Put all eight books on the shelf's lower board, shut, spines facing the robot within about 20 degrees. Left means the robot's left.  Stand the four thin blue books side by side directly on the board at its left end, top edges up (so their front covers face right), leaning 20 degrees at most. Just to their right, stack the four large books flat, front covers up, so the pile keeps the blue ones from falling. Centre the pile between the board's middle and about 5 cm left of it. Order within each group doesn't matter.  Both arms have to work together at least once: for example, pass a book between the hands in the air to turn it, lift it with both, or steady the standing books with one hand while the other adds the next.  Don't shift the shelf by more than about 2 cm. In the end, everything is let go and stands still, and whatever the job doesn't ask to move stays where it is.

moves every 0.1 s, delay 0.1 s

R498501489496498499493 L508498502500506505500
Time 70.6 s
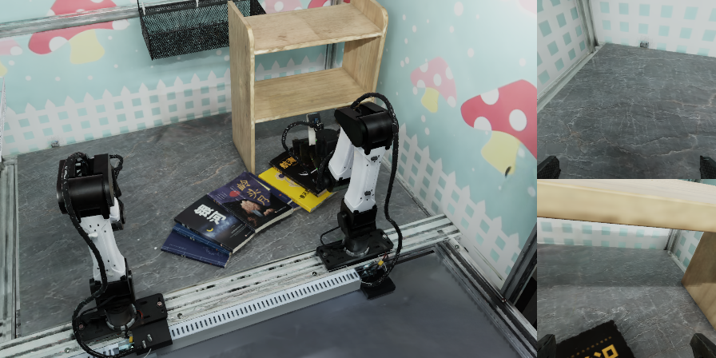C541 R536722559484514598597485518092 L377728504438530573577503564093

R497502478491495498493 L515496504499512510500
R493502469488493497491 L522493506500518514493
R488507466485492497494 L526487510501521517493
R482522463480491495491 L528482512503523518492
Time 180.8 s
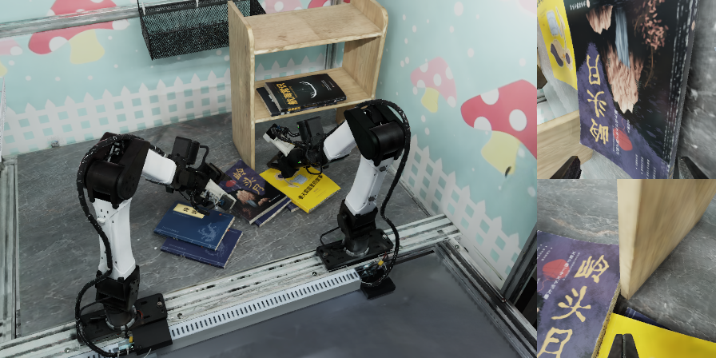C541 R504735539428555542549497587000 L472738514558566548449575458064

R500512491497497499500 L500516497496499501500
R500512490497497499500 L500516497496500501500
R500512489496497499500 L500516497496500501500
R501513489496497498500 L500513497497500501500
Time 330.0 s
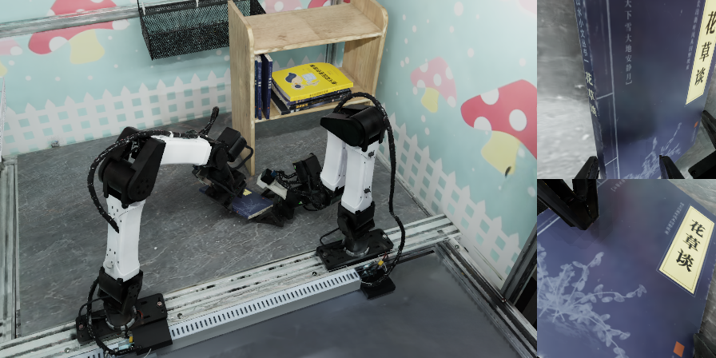C541 R497751509416551518519495598092 L480739500521594527560466573039

R496500493495501502500 L526502510517500485500
R496500494495500502500 L527508505515501485500
R496500494495499502500 L525508505517501483500
R497499497497500502500 L516500507519500482500
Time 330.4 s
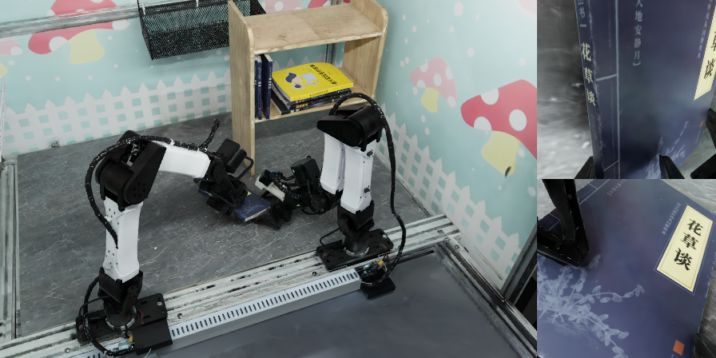C541 R497751507416551520522497598092 L483744498526590534559457569039

R498499499 L510491515523500479500
R499498501 L507486519525501477500
R499498502 L506480521525501477500
R500498502 L505473522526502477500
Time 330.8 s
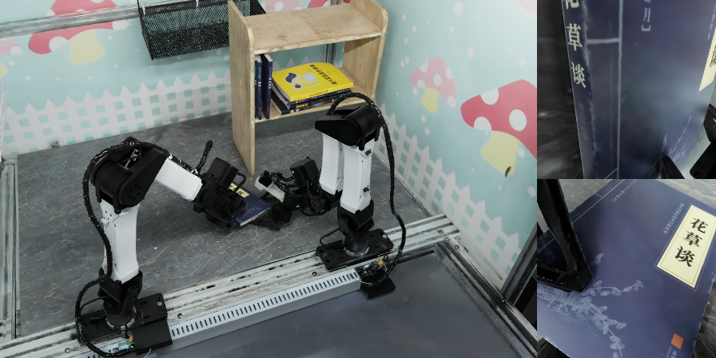C541 R496752506416551518521500598092 L484749497540579546552439560039

R500498502 L505471521526502478491
R500498502 L504470521526501478491
R500499502 L506470521526501479481
R500499503 L507470521526501479486
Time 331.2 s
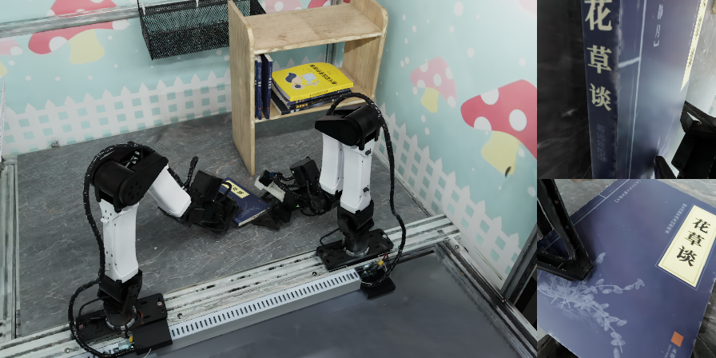C541 R496751506416550518522501598092 L483749499553563557541422548028

R501497501 L506472517522501482474
R502495499 L500482511516499485482
R509491498500498497500 L496490505508498492491
R516488497499497494500 L495490503505498495492
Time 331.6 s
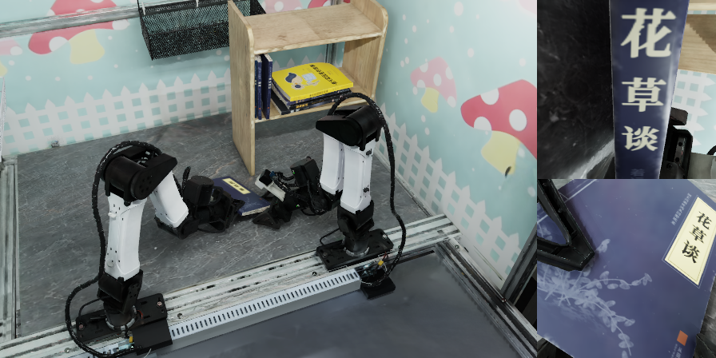C541 R497751507416551520524500597092 L486743502563541566528409530009

R523480497499497490500 L496485503503497496492
R527482499498499485500 L496481502503497497492
R524488498496499484500 L496479501503497497492
R522494496494499483500 L496477500503498497492
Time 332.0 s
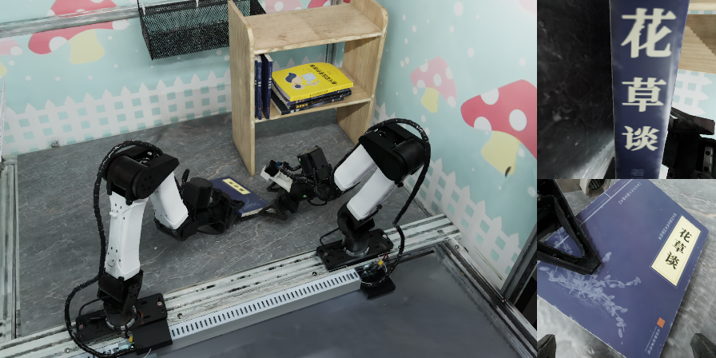C541 R501741507418553520522497597092 L485743502563541566528409530009

R520498494493499483500 L497475500504498496492
R516492497496499486500 L498474501505498496492
R511486502500500490500 L499474501506498496492
R510486505502501492500 L499474503506498496492
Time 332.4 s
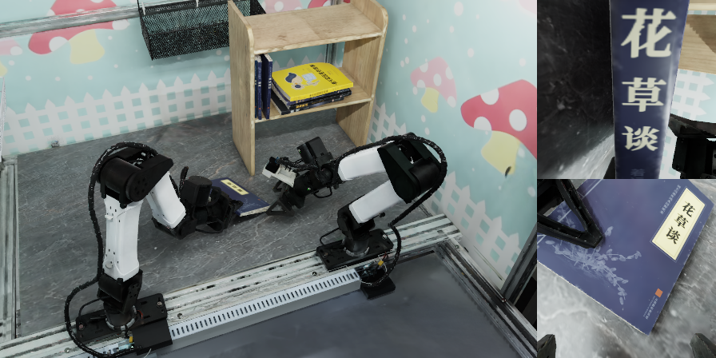C541 R506740504425565513520503598092 L485741501563542565528409532009

R509487507503501493500 L500475503506498496492
R508486510505501493500 L500475503506498496492
R507484512506502494500 L500474503506498495492
R506482512506502495500 L500474503507497495492
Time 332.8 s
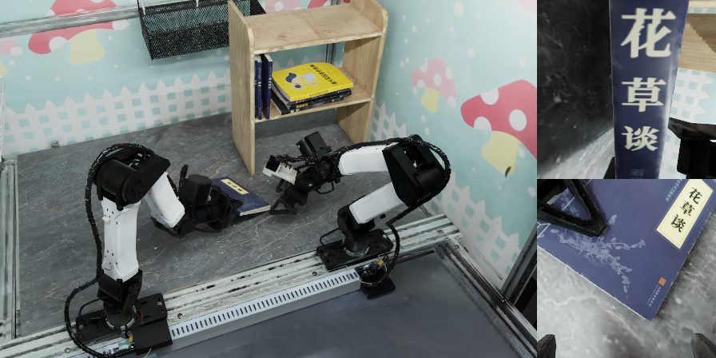C541 R508738502429570509519506598092 L485740500563543565528410532009

R505484512507502496500 L500475504507497495492
R504487512507502497500 L500477504507497496492
R503489513507502498500 L499477505507497496492
R501489513508501499500 L498477506507497495492
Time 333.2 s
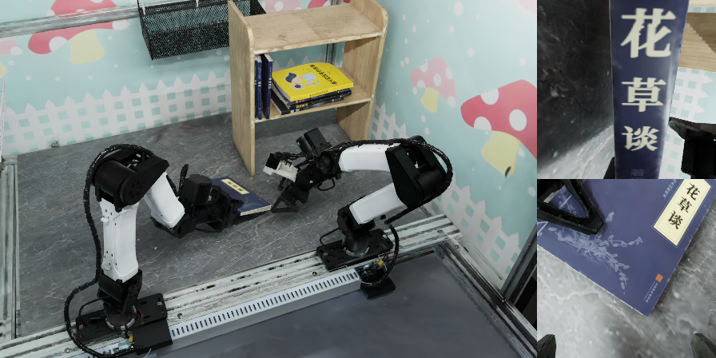C541 R509737502432572509519507598092 L485739499563543565528410532009

R500488514508501500500 L499477506507498495492
R500487515508502500500 L499477506507498495492
R500488513507502500500 L499478506507498496492
R500492508505501500500 L500482505506498496492
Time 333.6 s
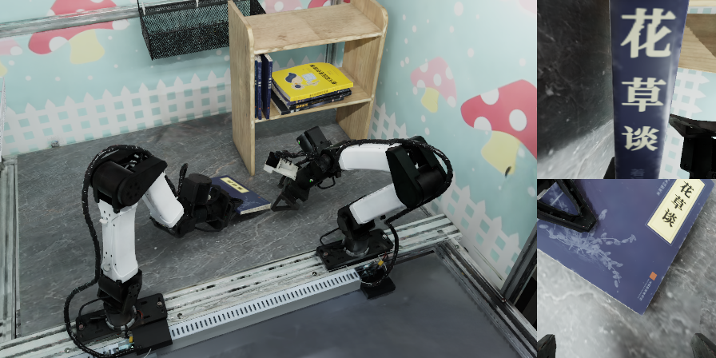C541 R509735504432572512520503598092 L485737499563541566527409531009

R501498504 L500489504504499497492
L500495502
hold
hold
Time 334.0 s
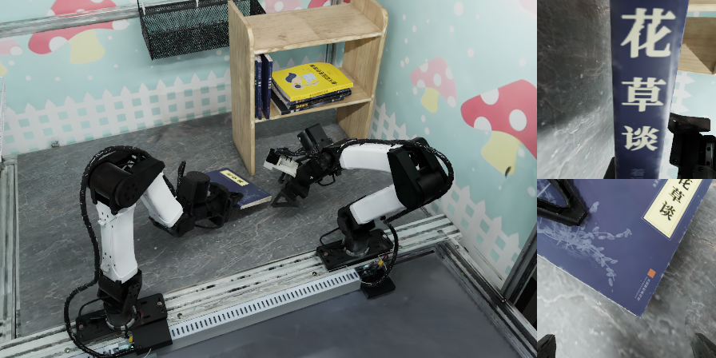C541 R510734506432572515521499598092 L485733500563536568524407527009

hold
L500502500
L500502500
hold
hold
L500502500
hold
L500502500
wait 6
R505495506501503501491 L500499500501499503492
R511491513502507502491 L500495500503498504492
R519484522503511503479 L501491500505497507492
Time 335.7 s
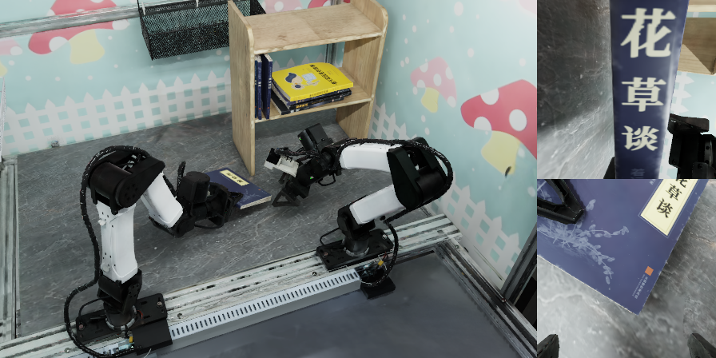C541 R511734507433572517523499597086 L485733501563536569524407527009

R522479526505513504484 L500487501507495509492
R521478524505511504492 L501483501508496510492
R521478522504511504483 L502479503510494512492
R522478522504511504483 L503477506512493513492
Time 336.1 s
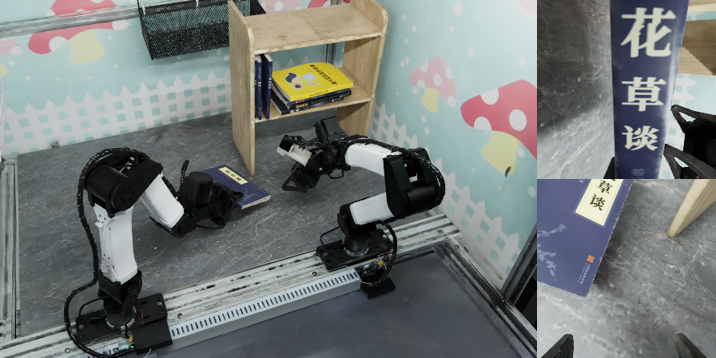C541 R519729516435569531540496592064 L485732500559537572530407523009

R521479521504511504491 L504476507512493514492
R522478522505510504483 L504475508513492514492
R522477523505511505483 L503475509513491515492
R522477523505511505492 L503476508512491515492
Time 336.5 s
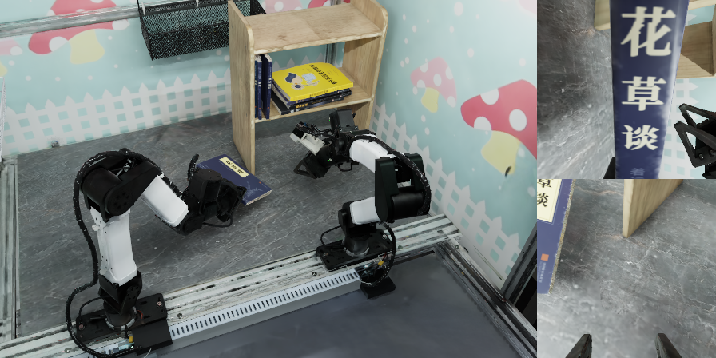C541 R528723525439565545554494584039 L487728501551535578540409515009

R522477523504510505483 L504475508512491515492
R523476524504511505483 L503473509513490516492
R523476524505511504491 L504473508512490515492
R523476524506511504488 L504474509512490516492
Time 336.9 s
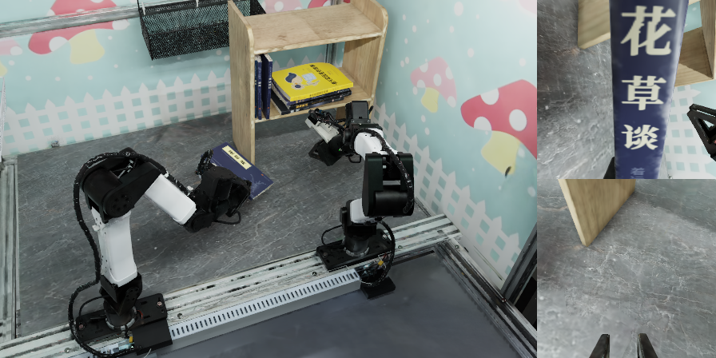C541 R537717533445562556567493574019 L491722502542532585550414508009

R524475525506511505489 L504477509512490517492
R524475526506512505500 L503480508511490517492
R525472527507512505494 L504484508510490518492
R526471528507512505494 L504485508509489519492
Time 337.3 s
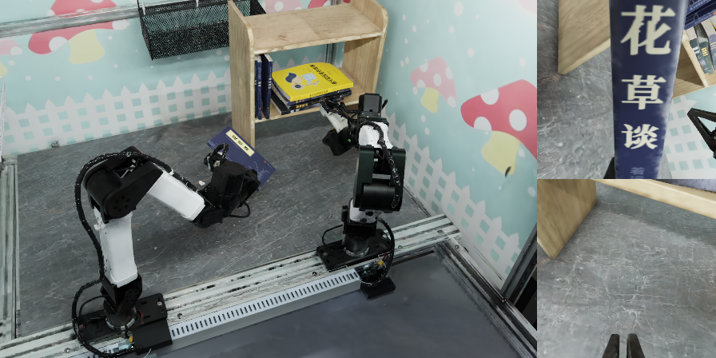C541 R546712540452558566577492564003 L494715505533525591560420501009

R526472528507512505500 L505485507509490518492
R527472528507512506500 L506483507509490518492
R527472528507512506500 L506483506509490519492
R527471528507512505500 L506482506509490518492
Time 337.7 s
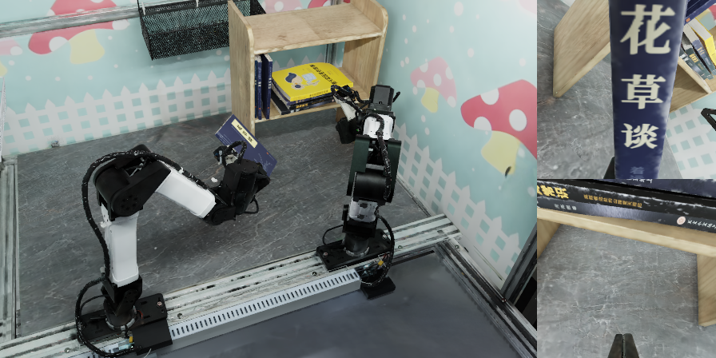C541 R556706548460554574585493552000 L497710507524520595570429498009

R527470530508512505500 L506481506509489519492
R528470531508513504500 L507480506509489519492
R528472531508513504500 L508478505509490517492
R528473531508513503500 L510474505510489519492
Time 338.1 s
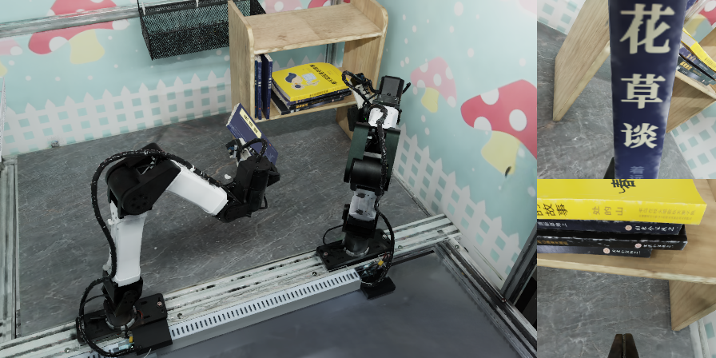C541 R564700556466549580591495541000 L501706509514514598581441497009

R528473531507513503500 L512471505511488521492
R524475528507512502500 L515468506511487523492
R521477524506511501500 L516468505511486524492
R514483515506508500500 L515468505511486525492
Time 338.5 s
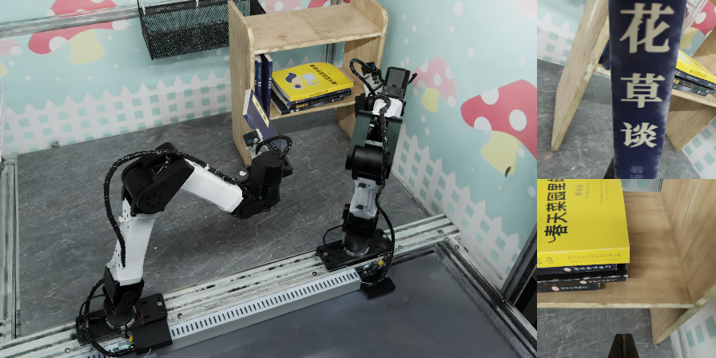C541 R571695564473545585595497532000 L506698512503504600590456499009

R510486510505506500500 L515470505510486525492
R508489507504504500500 L514472507509486526492
R507490505504504499500 L515473508509486526492
R506491505503503499500 L513478512509487526492
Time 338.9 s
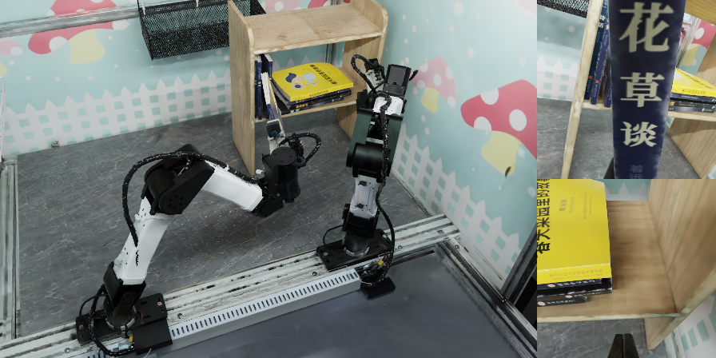C541 R572694566475544587596498528000 L512690515490491599597476507009

R505490505504503499500 L511482515508487526492
R504491504503503499500 L506489517505489520492
R503493503502502499500 L501493518502490514492
R501495502 L497496519500492509492
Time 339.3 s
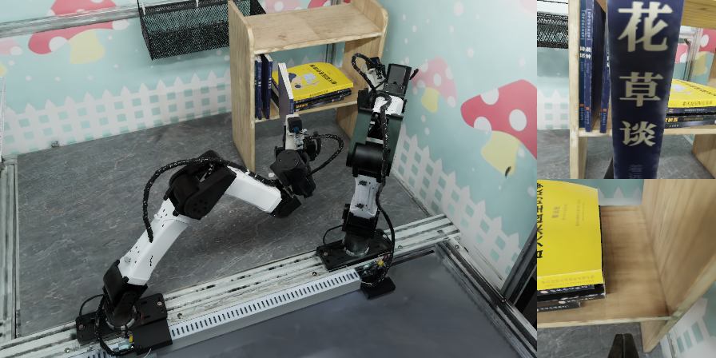C541 R574692567478542588597497526000 L516687520482480596598493517009

R500497501 L498498519499494507492
L501503518498496506492
L504508516498497506492
L506515513497498506492
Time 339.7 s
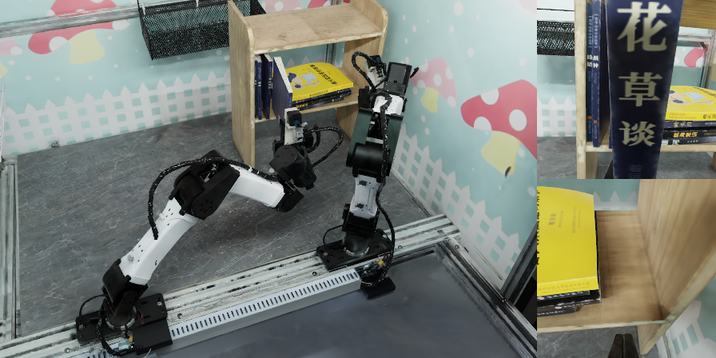C541 R574691567479541589597496525000 L513686526475478594597494525009

L507520510497499506492
L507519508497499505492
L506514507497499504492
L505505509495499502492
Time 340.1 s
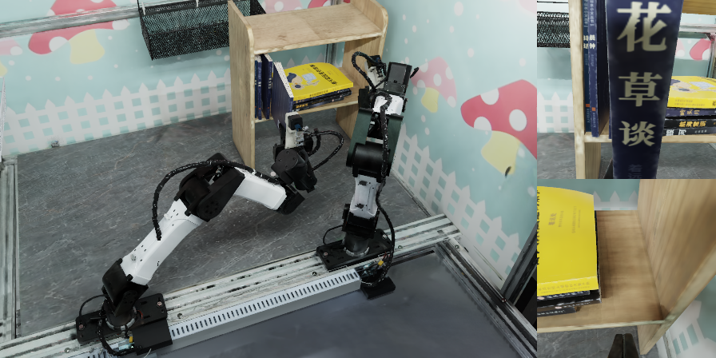C541 R574691567479541589597496525000 L513692528473479594596497527009

L503498510494499500492
L503493515491498499492
L502488519489497498492
L499484525487497497492
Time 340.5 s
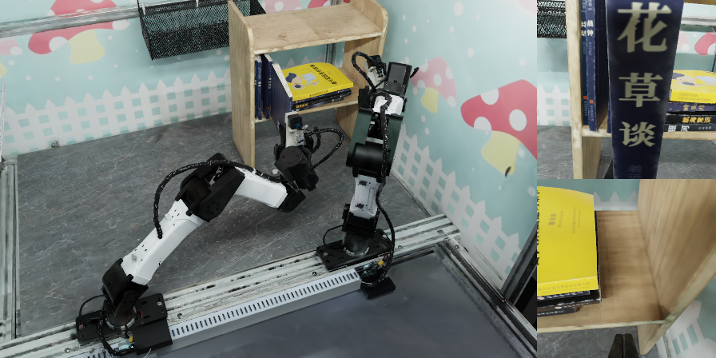C541 R574691567479541589597496525000 L513694531470483594595494529009

L494483529486496497492
L490485533487496498492
L488486533489496498492
L487491532492497498492
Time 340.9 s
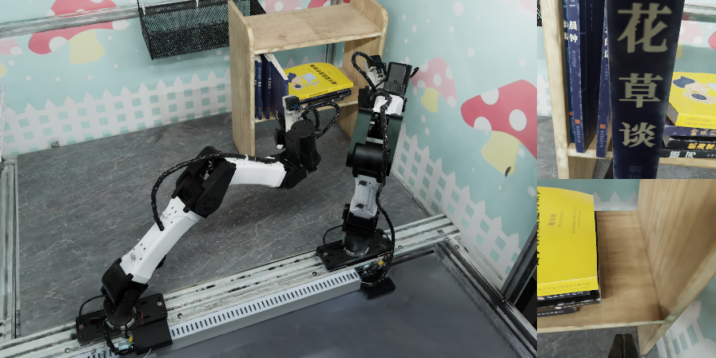C541 R574691567479541589597496525000 L511689541465494593593490535009

L490500530493499499492
L494508523495500501492
L494508521496501501492
L494509518496501501492
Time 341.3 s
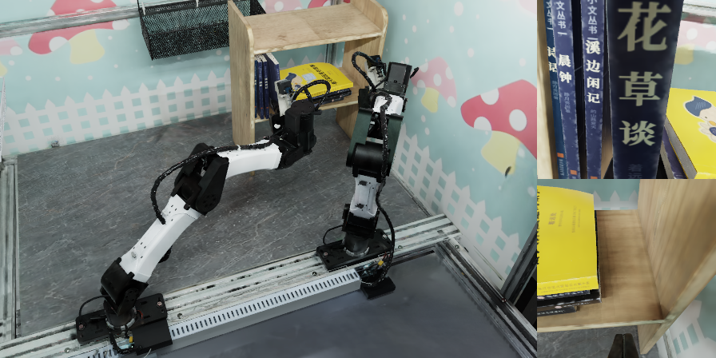C541 R574691567479541588597496525000 L507686549462497592592487538009

L494507516497502500492
L496505511497502501492
L496505510498501500492
L496505509
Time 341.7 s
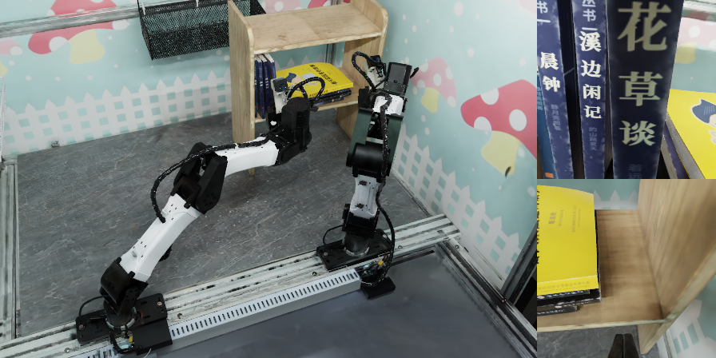C541 R574691567479542588597496525000 L506687554463498593592486536009

L495505509498501500492
L494505510
L493506510498501500492
L493508510
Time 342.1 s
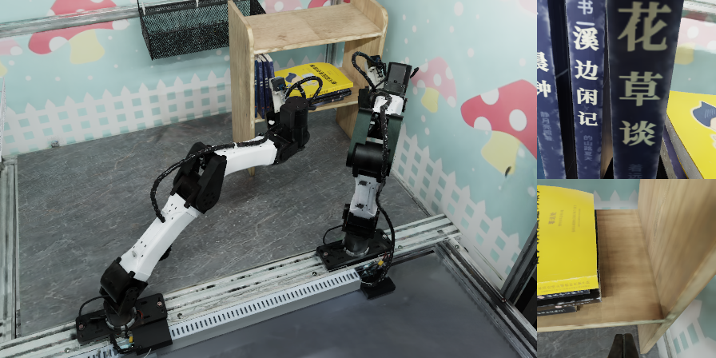C541 R574691567479542588597496525000 L505687556464498593592484535009

L494509508
L495509506497499501492
L496508504497499501492
L496508503497499501492
